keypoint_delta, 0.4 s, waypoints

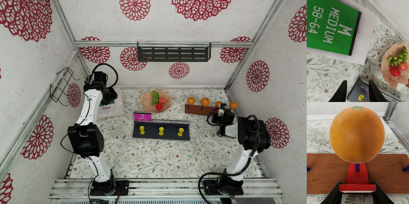R 471 857 582, 12 48 87, 99 -1 -13, 46. L -254 672 567, 8 88 47, 80 -34 49, 34. Camera 894, 0 78 63, 100 0 0

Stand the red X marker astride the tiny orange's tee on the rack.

R499501499512502498492502500 L465521534463488529428463538
